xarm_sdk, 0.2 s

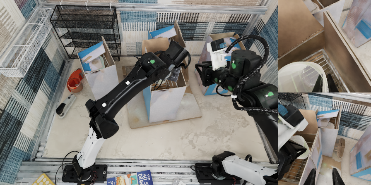R 304 -189 384, 85 34 -41, 36 -93 -2, 26. L 363 -82 295, 65 -25 -71, -37 -93 0, 9. Camera -138 40 861, 56 1 -83, -1 -100 -2
right.set_servo_cartesian([303.6, -189.3, 384.1, -177.9, -66.1, 19.3])
right.set_gripper_position(238)
left.set_servo_cartesian([362.7, -81.9, 295.2, -179.7, -44.4, -21.7])
left.set_gripper_position(84)

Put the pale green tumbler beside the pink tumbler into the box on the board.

right.set_servo_cartesian([303.5, -189.4, 384.3, -177.9, -66.2, 19.3])
right.set_gripper_position(241)
left.set_servo_cartesian([361.2, -80.6, 287.4, -179.8, -42.7, -22.1])
left.set_gripper_position(0)
